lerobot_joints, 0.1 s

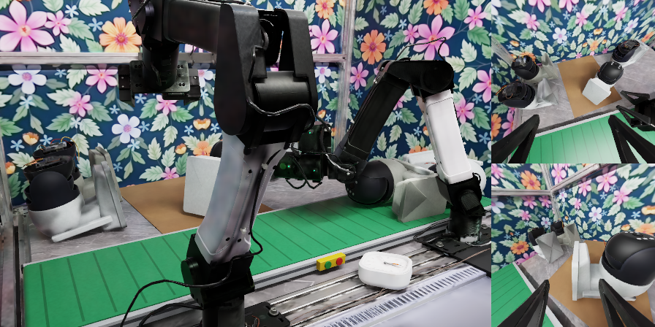R joints 54 110 45 63 16 11, 346 65 154, 80 60 -5, 58 -79 -18, 70. L joints 2 65 75 -46 16 11, 334 263 316, 78 -25 -58, -31 -95 0, 96. Camera -436 544 411, 81 -51 -27, -53 -85 1
{"right_j1.pos": 53.6, "right_j2.pos": 110.3, "right_j3.pos": 45.3, "right_j4.pos": 63.0, "right_j5.pos": 15.9, "right_j6.pos": 11.0, "right_grip.pos": 73, "left_j1.pos": 2.0, "left_j2.pos": 65.0, "left_j3.pos": 74.6, "left_j4.pos": -45.7, "left_j5.pos": 15.7, "left_j6.pos": 10.7, "left_grip.pos": 99}

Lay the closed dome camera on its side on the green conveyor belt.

{"right_j1.pos": 54.4, "right_j2.pos": 120.0, "right_j3.pos": 46.8, "right_j4.pos": 74.4, "right_j5.pos": 23.2, "right_j6.pos": 10.0, "right_grip.pos": 73, "left_j1.pos": 2.0, "left_j2.pos": 65.0, "left_j3.pos": 74.6, "left_j4.pos": -45.7, "left_j5.pos": 15.7, "left_j6.pos": 10.7, "left_grip.pos": 100}
